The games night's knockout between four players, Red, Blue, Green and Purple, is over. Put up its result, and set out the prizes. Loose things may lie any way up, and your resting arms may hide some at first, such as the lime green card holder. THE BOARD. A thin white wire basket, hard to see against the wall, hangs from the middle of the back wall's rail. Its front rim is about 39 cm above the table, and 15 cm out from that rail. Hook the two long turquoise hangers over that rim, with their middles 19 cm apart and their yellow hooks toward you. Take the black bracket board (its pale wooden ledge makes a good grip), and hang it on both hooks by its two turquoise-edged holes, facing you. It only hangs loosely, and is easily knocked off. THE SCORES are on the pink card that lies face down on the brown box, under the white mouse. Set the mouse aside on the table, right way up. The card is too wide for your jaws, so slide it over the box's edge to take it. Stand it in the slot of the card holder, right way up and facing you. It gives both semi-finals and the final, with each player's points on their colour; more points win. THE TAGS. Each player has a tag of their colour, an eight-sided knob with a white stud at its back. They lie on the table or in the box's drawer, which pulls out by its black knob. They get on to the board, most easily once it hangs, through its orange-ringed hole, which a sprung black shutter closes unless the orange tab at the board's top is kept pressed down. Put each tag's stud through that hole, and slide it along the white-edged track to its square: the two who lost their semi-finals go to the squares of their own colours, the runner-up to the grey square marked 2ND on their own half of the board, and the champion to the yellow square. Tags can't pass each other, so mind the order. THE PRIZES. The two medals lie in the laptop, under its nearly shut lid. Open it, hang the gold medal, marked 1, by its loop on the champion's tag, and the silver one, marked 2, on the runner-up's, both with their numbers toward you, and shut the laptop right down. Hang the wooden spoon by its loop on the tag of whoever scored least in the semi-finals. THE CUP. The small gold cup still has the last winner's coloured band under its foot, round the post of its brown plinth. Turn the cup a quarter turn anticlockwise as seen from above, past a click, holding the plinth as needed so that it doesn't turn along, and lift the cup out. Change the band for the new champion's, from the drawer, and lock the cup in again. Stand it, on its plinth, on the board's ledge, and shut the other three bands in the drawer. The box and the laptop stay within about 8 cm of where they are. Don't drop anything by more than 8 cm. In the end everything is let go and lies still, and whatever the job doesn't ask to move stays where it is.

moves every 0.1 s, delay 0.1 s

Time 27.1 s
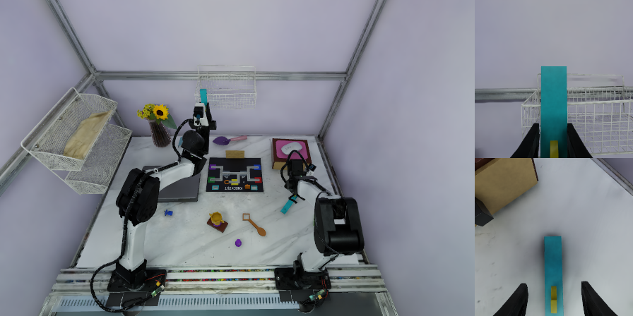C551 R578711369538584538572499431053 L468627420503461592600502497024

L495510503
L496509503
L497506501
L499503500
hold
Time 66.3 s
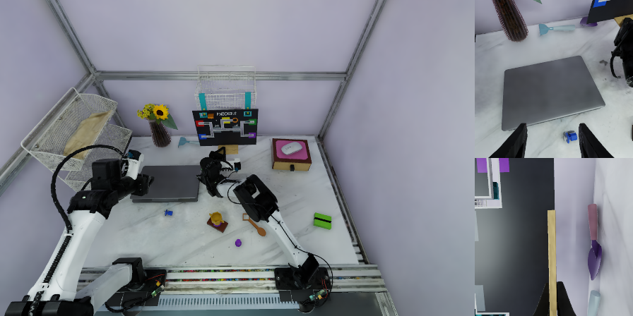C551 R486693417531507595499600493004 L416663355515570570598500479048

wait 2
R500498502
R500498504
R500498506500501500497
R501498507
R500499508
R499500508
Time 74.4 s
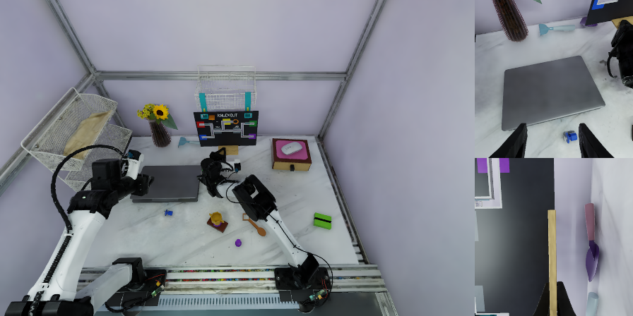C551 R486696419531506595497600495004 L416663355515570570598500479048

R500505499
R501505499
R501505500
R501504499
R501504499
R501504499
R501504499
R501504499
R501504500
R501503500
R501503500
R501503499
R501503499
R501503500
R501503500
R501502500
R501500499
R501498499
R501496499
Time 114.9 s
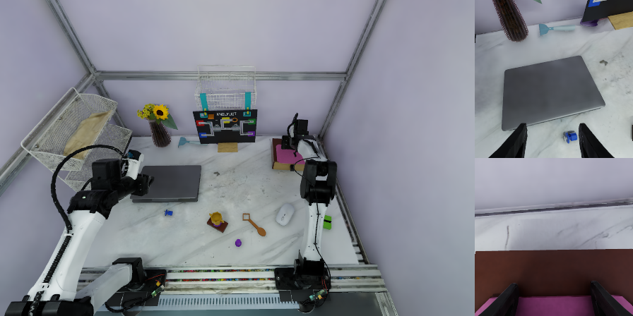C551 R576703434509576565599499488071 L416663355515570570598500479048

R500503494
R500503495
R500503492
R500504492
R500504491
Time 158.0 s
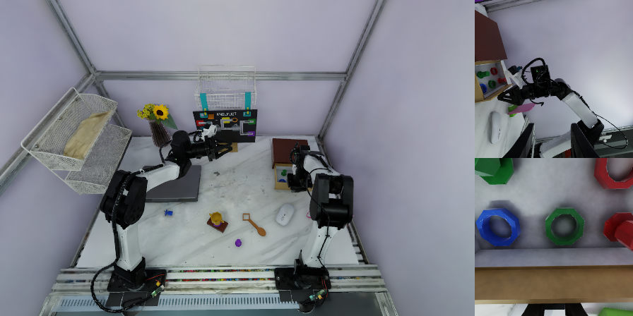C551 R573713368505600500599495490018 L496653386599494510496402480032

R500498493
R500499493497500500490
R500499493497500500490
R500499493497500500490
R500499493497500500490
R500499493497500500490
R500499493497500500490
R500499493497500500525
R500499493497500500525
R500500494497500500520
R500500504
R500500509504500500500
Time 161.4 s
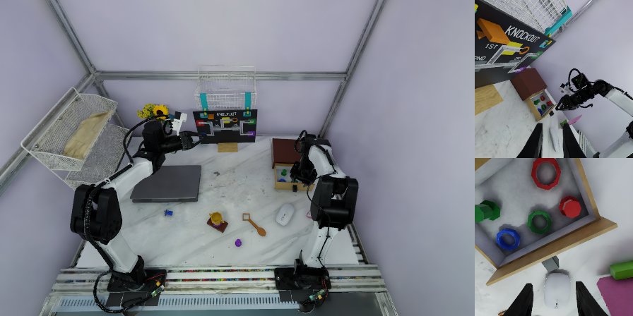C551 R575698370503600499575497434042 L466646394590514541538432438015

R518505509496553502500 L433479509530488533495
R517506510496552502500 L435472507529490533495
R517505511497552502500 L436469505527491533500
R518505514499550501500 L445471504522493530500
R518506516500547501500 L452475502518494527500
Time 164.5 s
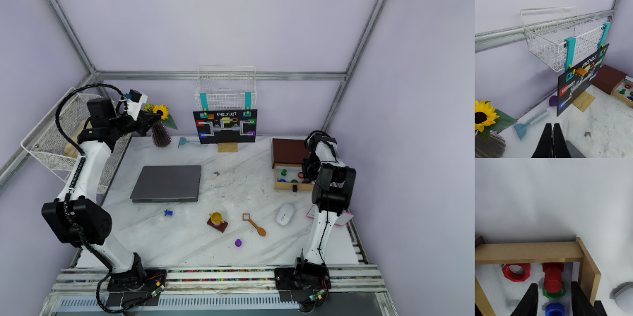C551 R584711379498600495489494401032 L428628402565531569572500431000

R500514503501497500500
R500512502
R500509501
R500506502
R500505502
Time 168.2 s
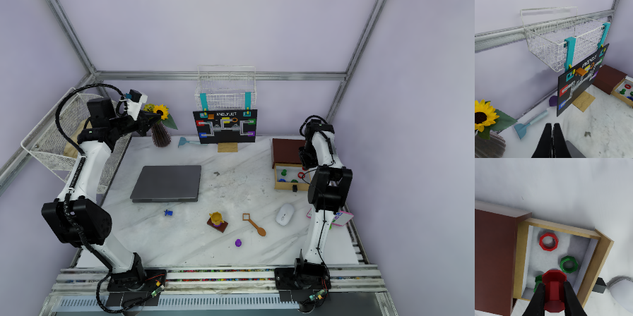C551 R579691388512599510521507402017 L428628402565531569572500431000

R464426524534465470490
R462428526535467468490
R461429528537469467490
R457425527539472467490 L498498503501498501500
R454419527542474468490 L495496506502496501500
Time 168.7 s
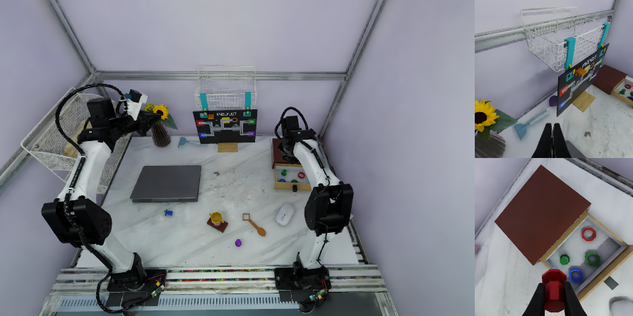C551 R562676393527584547564520426017 L428628402565531569572500431000

R449416526545479470490 L508498511502495500500
R446415524547482472490 L522500515501494500500
R442423520546487474490 L540505519500495500500
R441430517546490477490 L556511520499497499500
R442440513544494481490 L561517524498497499500
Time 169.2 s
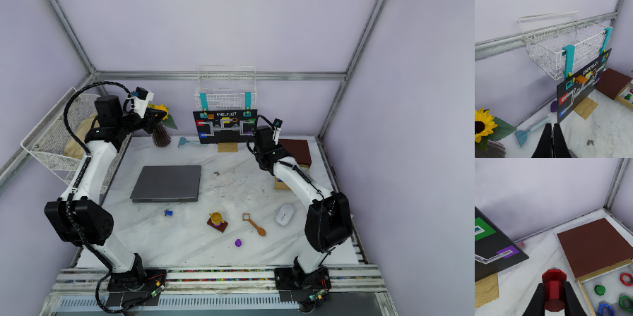C551 R534660401527543586593511466017 L439625404564529571573504432000

R443450512541497484490 L561524529496496499500
R442473515533498486490 L562528532495496499500
R440490515525498488490 L564524532496497500500
R451488520520500494490 L552518533498498500500
R461477526517500499490 L541515534500498499500
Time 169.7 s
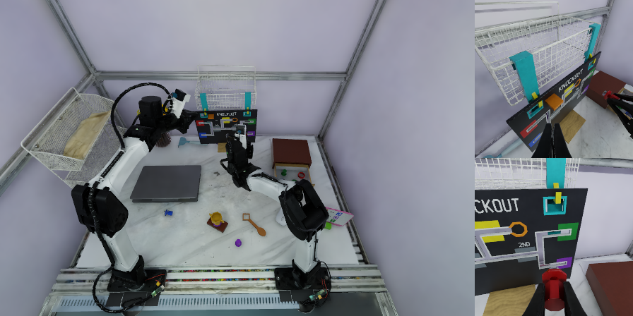C551 R507666408521513597598493479017 L467633412567532567570501429000

R480457529517502505490 L520515536500497499500
R495449527517503509490 L507517536500496500500
R504455516514503509490 L501513526499496500500
R507467509510503507490 L499510516499497500500
R505476503508502505490 L499507509499497500500
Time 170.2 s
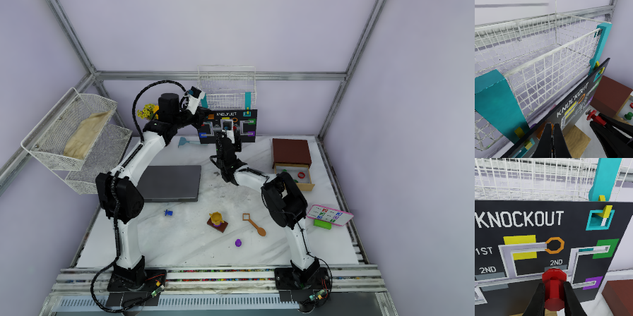C551 R501660417522504597597496478017 L473636421567531568571502429000

R502478501507501505490 L499506508
R501477501507501505490 L499506508
R502476501507501506490 L499506508
R502478500507501505490 L500507507
R502484500505501504490 L500508505
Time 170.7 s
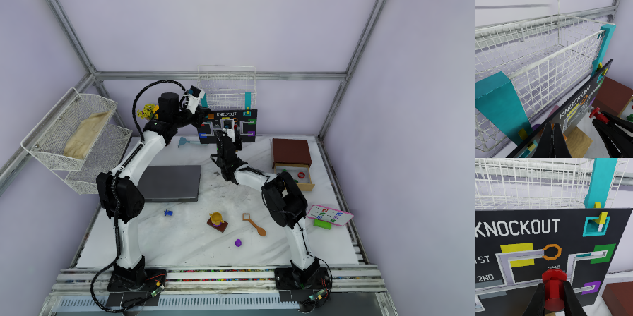C551 R501658418523502597597498477017 L473636422566530569572502430000

R502491500503500502490 L500506503
R501494500 L500502501
R501497500
R501498500
R500498500
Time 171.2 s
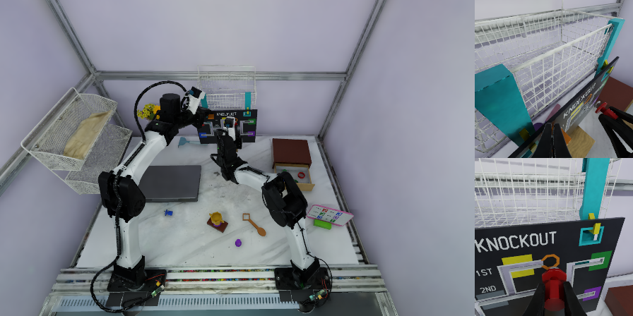C551 R502655418523499597597501477017 L473638423565531569573501431000

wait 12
R501498501 L502507500
R502498503 L503514500500501500500
R503498505500499500490 L503521501
R504499506 L503521500
R503501505 L503512499
R501502504500498500490 L502507498
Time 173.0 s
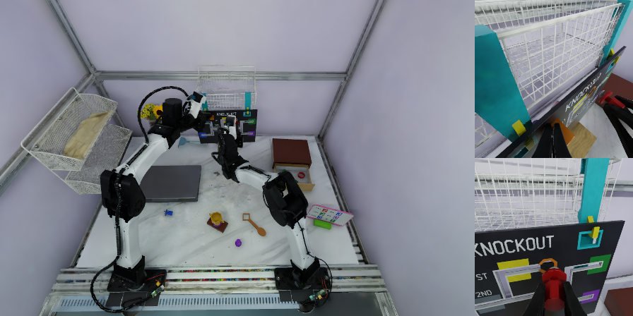C551 R503654419523499597597501477017 L473644424565532569573501431000

R500502504 L502508498
R500502504 L502510497
R501502504 L502510496
R500502503 L501509496
R500503505499499500490 L501506496
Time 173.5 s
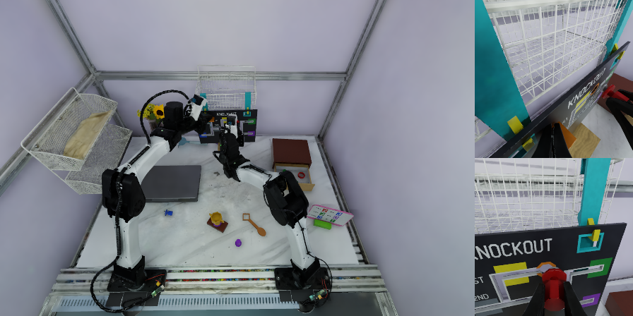C551 R503654420522499598598501478017 L473647425565530570573502431000

R501504506499498500490 L501503495
R501505506 L501503495
R501506504 L501504495
R499506503 L501504495
R498506502 L500503496
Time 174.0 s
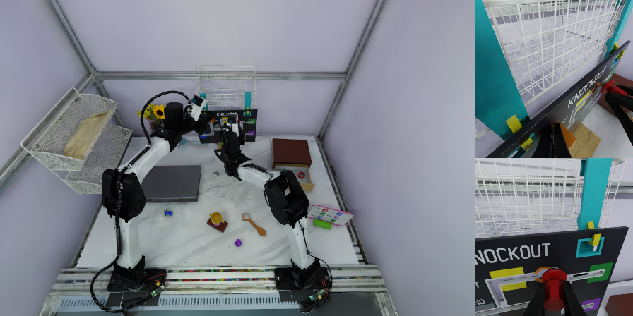C551 R504653422521499598598501479017 L473647425565529570572502431000

R498506501 L499503496
R499506501 L499504496
R499506501 L500504496
R499506501 L500503497
R499505501 L500503498
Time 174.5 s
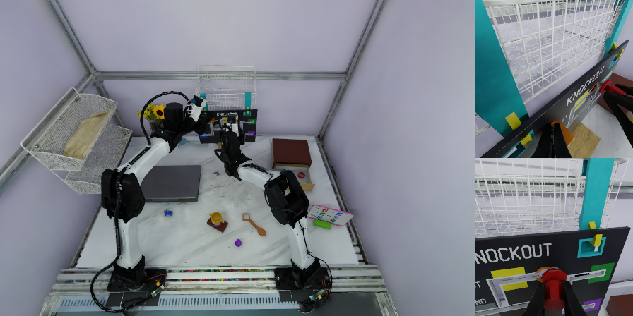C551 R504653422520499598598501480017 L473647424565530570572502431000

R499505501 L500503499
R500505501 L500503499
R500505501 L500503500
R499505501 L500503500
R500505501 L501502500
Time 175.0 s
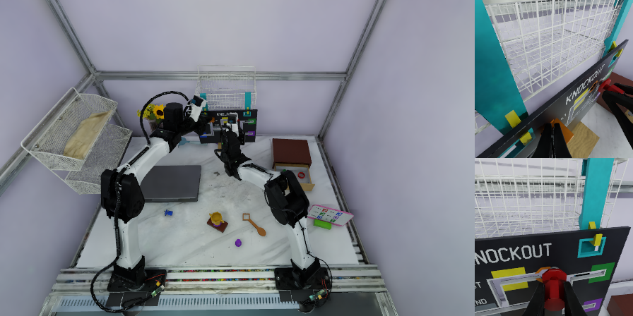C551 R504654422520499598598502480017 L473648424565530569572502431000

R500505501 L501502500
R500504501 L500502500
R500503500 L500502500
L500502500
L501502500
L500502500
L500502500
L500502500
L501502500
hold
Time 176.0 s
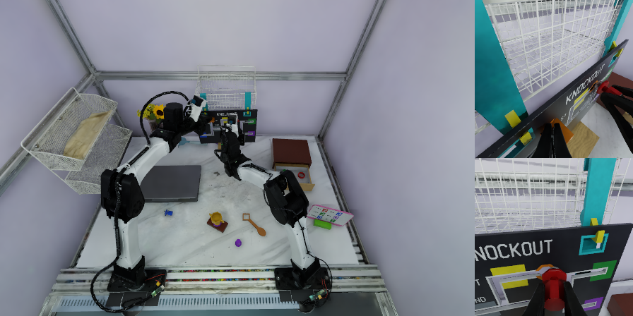C551 R504655422520499598598501480017 L473648424565530569572501431000

hold
R499501500
R499501500500499500490
hold
R499501500
R499501500
hold
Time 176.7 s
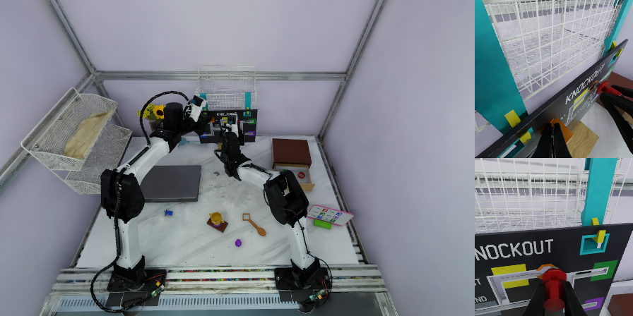C551 R503655422519499598598501481017 L473648424565531569572501431000

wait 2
R497501501500498500490
R494500501500496500490
R493499502500495500490
R493500502500495500490
R492500502500494500490
R494500502500495500490
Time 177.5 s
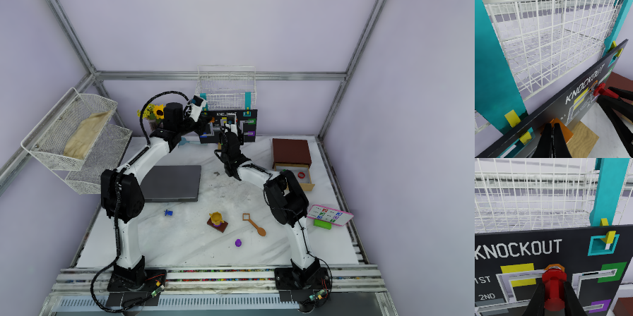C551 R501655422515499599599501485017 L473648424565531569572501431000

R495500503500495500490
R495499502500495500490
R495499501500496500490
R495499500500497500490
R495498500
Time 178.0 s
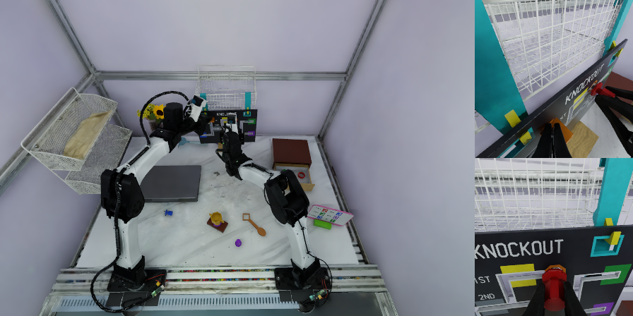C551 R501655423512499599599501488017 L473648424565531569572501431000

R496499500
R497498500
R498498500
R498498500
R498499500
R498499500
R498498500
R498499500
R498498500
R498499500
R498498500
R498499500
R498499500
R498498500
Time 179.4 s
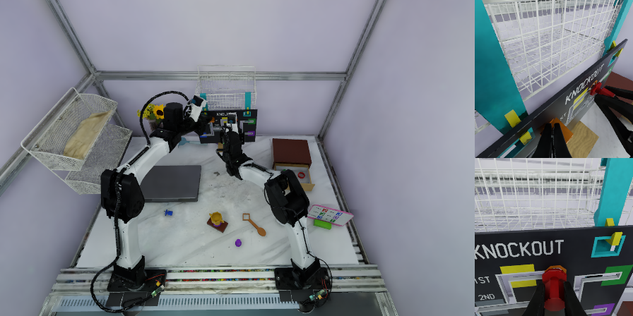C551 R501655424511499599599501489017 L473648424565531569572501431000

R498499500
R498499500
R499499499
R499499499
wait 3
R498499502500497500490
R498500504500495500490
R495500503501494500490
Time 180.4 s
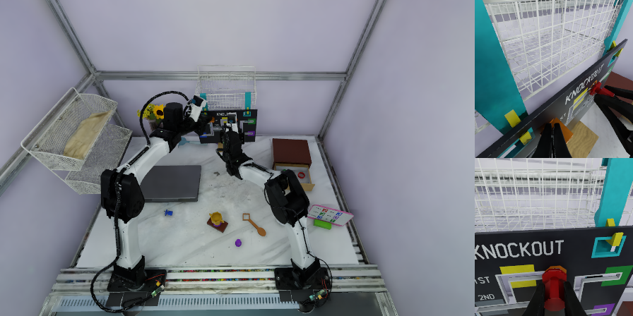C551 R501655424511500599599501489017 L473648424565531569572501431000

R492500501501494500490
R494500500500496500490
hold
R505500500
R508500500500504500490
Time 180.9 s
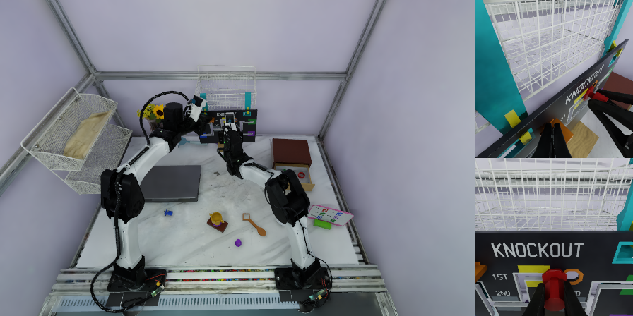C551 R497655425500500600600501500017 L473648424566531569572501431000

R509500501500505500490
R509500500500505500490
R508500500500505500490
R507500500500504500490
R506500500500503500490
R505500501
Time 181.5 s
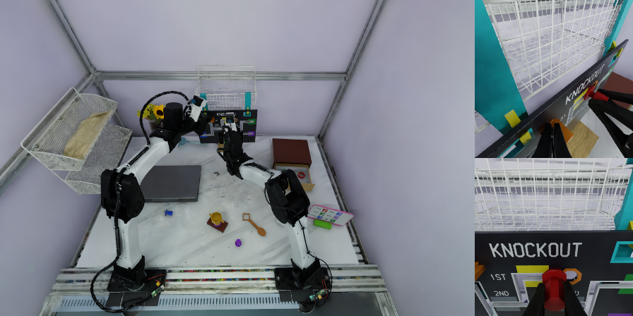C551 R498655425502500600600501498017 L473648424566531569572501431000

R504500500
R503500500
hold
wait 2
L497488498
L495475495
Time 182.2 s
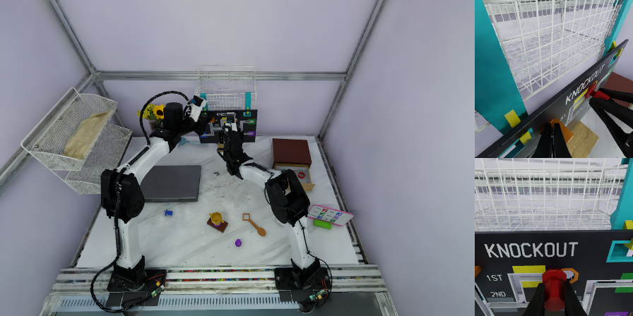C551 R498655425504500600600501496017 L473648424566531569572501431000

L484470489
L473464482
L471463482505501499500
R496500498497499500490 L463459477506500499500
R494501496494498500490 L461454474509501499500
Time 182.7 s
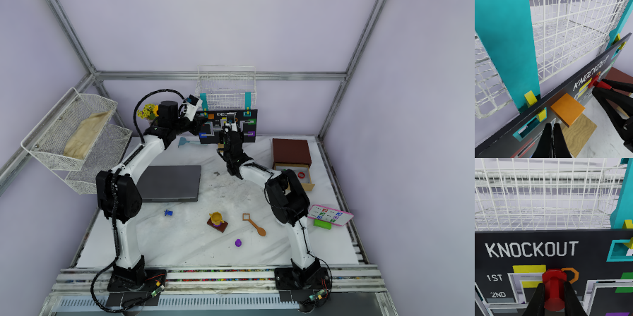C551 R498655424504499600600501496017 L465650422564539566573495432000

R493501495493497500490 L465446471512503498500
R491501496493497499490 L464438469515503498500
R487502497494498499490 L464435469517504498500
R485502498495498499490 L466439469516504499500
R483502497496498499490 L467442470516504499500
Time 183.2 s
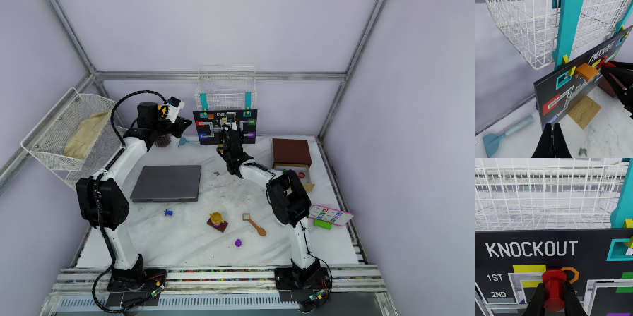C551 R498655424503504600600501497017 L448646415563540566574493433000

R481502498497498499490 L467445469515504499500
R482502499498498500490 L469448469514505500500
R482502500 L472449470514505500500
R483503501 L477450471515505501500
R483503502 L484452473515505501500
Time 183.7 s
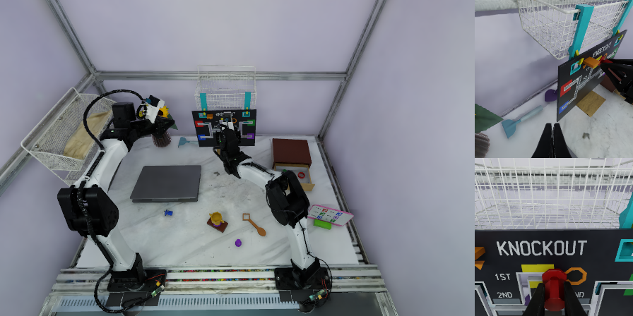C551 R495655423503505600600501497017 L434641409564538567574493433000

R484504502 L488454475515505501500
R486504502 L491456477514504501500
R487503501 L493458479514504501500
R488503501 L494458481514503502500
R485503501 L498458482514503502500
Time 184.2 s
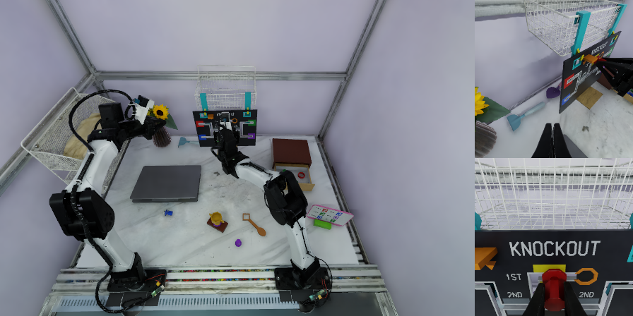C551 R493655423503505600600500497017 L428639406565538566573492432000

R483503502 L501458484514503502500
R481503502 L503457485515503502500
R483503501 L503456486516502502500
R487503501 L502455487516502502500
R489503501 L502456487516502502500
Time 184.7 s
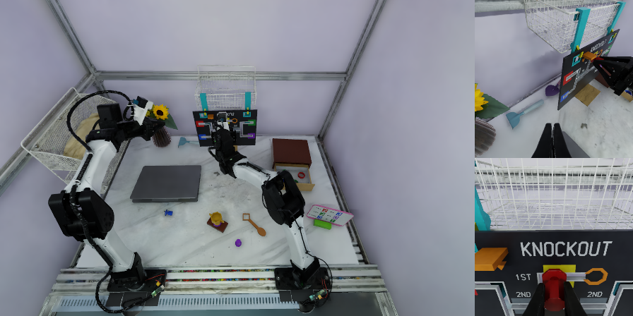C551 R490655423502505600600500498017 L428639405566538565572492432000

R490502502 L502459488515502502500
R490501502 L501468492512501502500
R492501501 L500482497508501501500
R495501500 L499495502503500500500
R497501500 L499502504
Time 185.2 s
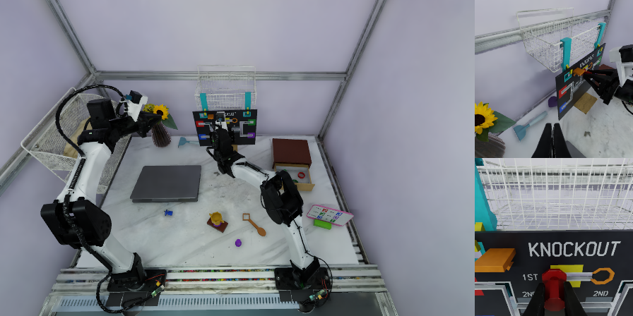C551 R488655423502505600600501498017 L428627401567530568571503430000

R498501500 L499504503
R497501500 L499505503
R497501500 L500505503
R498501500 L500505503
R498501500 L500505503
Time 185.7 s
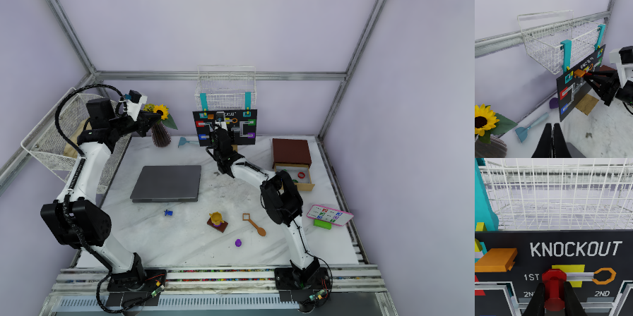C551 R488655423502506600600501498017 L428627401567529569571504430000

L499505503
L499504502
L500503501
hold
hold
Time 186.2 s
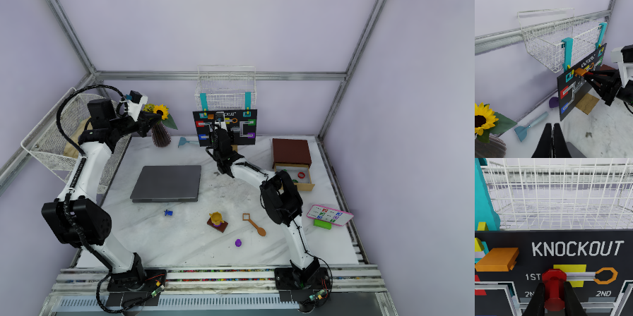C551 R488655423502506600600501498017 L428628402567530568571502430000

R498501500
R496501500
R496501500
R497500500
hold
R500500500
hold
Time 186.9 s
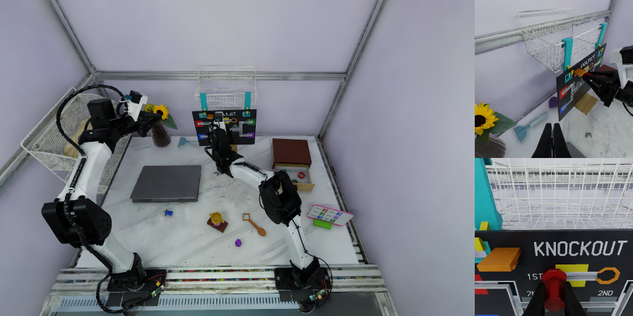C551 R487655423501506600600501499017 L428628402567530568571502430000

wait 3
R499504500497501500490
R498508499493502499490
R499513499494502499490
R500519499495501499490
R502524499497501499490
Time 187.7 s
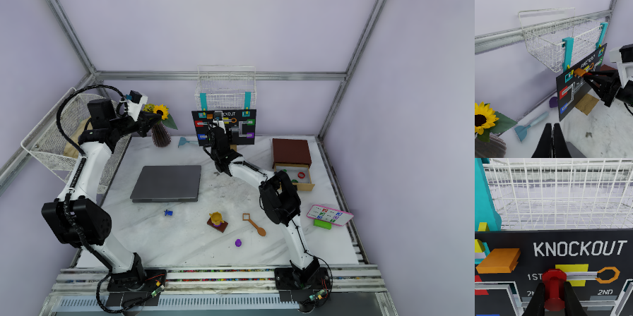C551 R486655423503509600600502497017 L428628402566530569571502430000

R503528500497500499490
R504531499497500498490
R504530500
R504524500
R504519500
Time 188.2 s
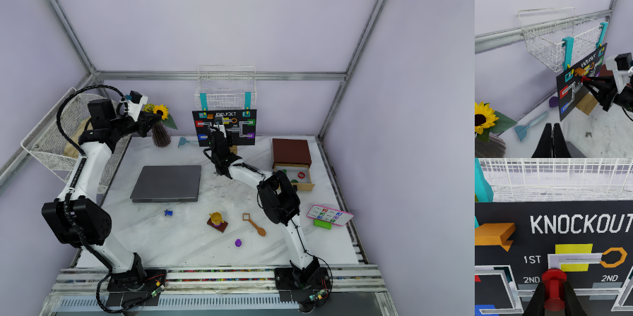C551 R487662423504512599600500496017 L428628402566530569571502430000

R505516500
R505517501
R505517501
R505515501
R505513501
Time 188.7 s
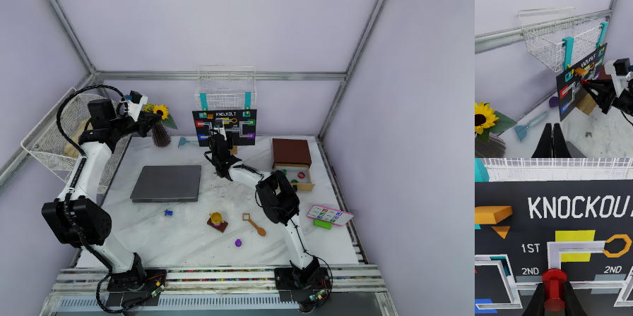C551 R487665422504511599600501496017 L428628402566530569571502430000

R505512501503500500490
R505513501506500500490
R505512501505500499490
R505510501504500499490
R505505501
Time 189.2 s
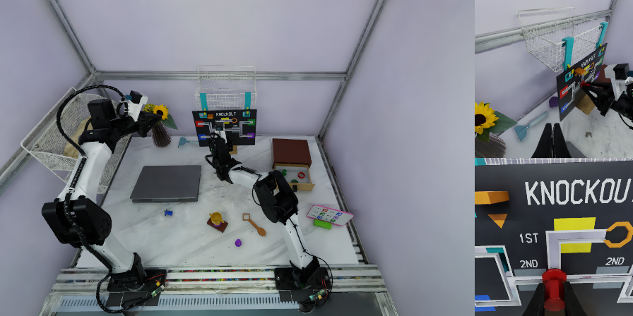C551 R487668422504508600600502496017 L428629402566530569571502430000

R505503501
R505503501
R505503501
R505503501
R503502501
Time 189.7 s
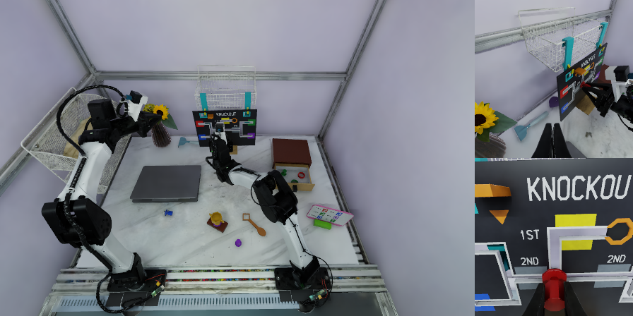C551 R487668422503506600600502497017 L428629402566530569571502430000

R502501501
R503501501
R503501500
R502501500
hold
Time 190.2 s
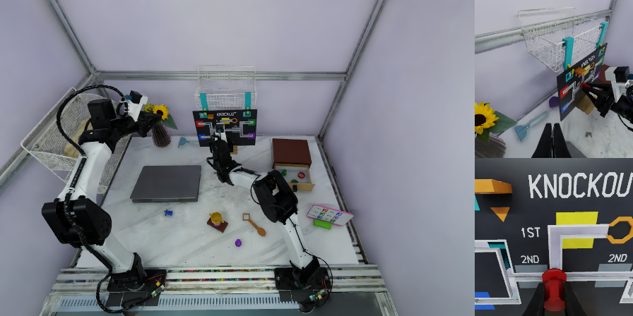C551 R487669422502505600600501498017 L428629402566530569571502430000

hold
R496498500499499500490
R491497500499497500490
R486497500
R482497500
R479497501
R476497499
R475497497
